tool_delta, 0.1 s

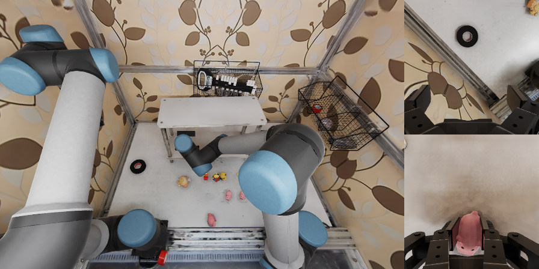R -76 788 561, 0 86 50, 100 0 0, 23. L -401 441 454, 0 100 -1, 73 -1 -68, 85. Camera 880, 1 76 65, 100 -1 0

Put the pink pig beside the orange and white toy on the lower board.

R498500503500500500477
